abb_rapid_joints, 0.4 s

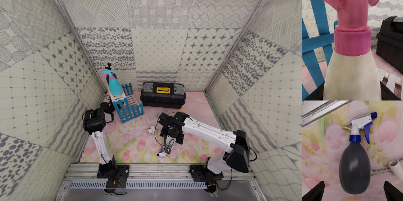R joints 54 94 79 -76 0 -104, 171 -74 132, -3 -1 -100, 39 92 -2, 93. L joints 16 132 64 63 41 4, 553 349 90, 90 -43 -6, -43 -90 0, 69. Camera -46 61 801, 64 0 -77, 0 -100 0
T_ROB_R: MoveAbsJ [53.9,94.0,79.2,-75.9,-0.1,-104.0], vmax, fine, tool0;
T_ROB_R: g_MoveTo 92.7;
T_ROB_L: MoveAbsJ [15.8,132.3,64.0,63.3,41.4,4.0], vmax, fine, tool0;
T_ROB_L: g_MoveTo 69.3;

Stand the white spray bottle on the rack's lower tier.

T_ROB_R: g_MoveTo 93.6;
T_ROB_L: MoveAbsJ [15.8,132.3,63.8,63.0,41.4,4.1], vmax, fine, tool0;
T_ROB_L: g_MoveTo 93.8;
